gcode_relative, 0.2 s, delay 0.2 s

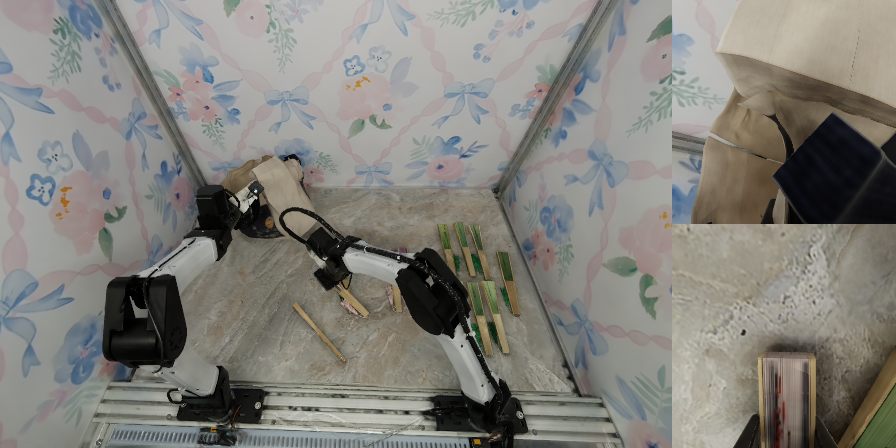R 347 59 15, 23 20 -95, 68 -74 1, 27. L 500 328 215, 92 6 -39, -27 -62 -74, 6. Camera -94 2 850, 62 4 -78, 3 -100 -3

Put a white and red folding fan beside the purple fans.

T1 G91 G1 X-12.5 Y-13.8 Z14.4 A-4.1 B4.1 C-0.2 S12.7
T2 G91 G1 X0.0 Y0.0 Z0.0 A0.0 B0.0 C0.0 S0.0
